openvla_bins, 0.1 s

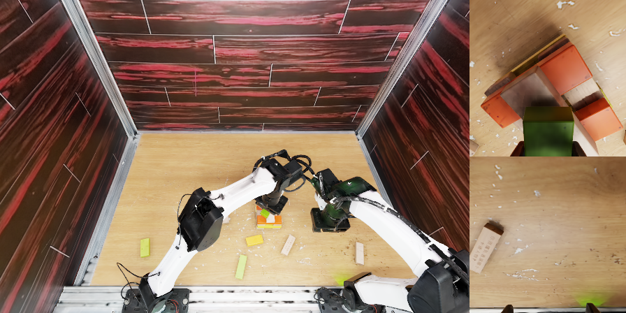R 286 237 776, 0 62 78, 100 -1 0, 48. L 120 188 856, 1 58 82, 82 46 -34, 29. Camera 881, 0 -62 -78

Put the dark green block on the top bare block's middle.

128 128 128 128 128 128 140 128 128 128 128 128 128 51
